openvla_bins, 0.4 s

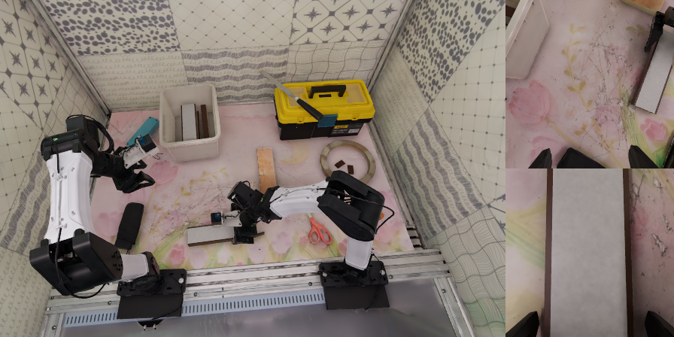R -62 205 929, -49 51 71, -13 -84 52, 85. L -302 16 782, 45 20 87, 53 73 -43, 61. Camera 920, 0 -52 -85

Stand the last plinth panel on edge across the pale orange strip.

128 128 128 128 128 128 235 128 128 128 128 127 128 165
